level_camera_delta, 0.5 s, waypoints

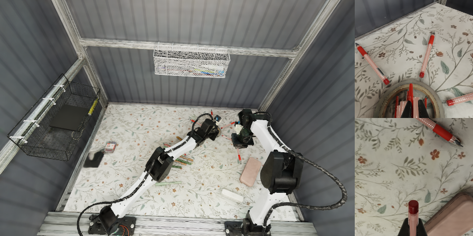R 350 770 431, 1 100 2, 100 -1 -4, 8. L 265 823 592, 64 46 62, 70 0 -72, 10. Camera 871, 2 77 63, 100 -2 0

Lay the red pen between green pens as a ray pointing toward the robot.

R500500500500500500492 L499513499498499501490
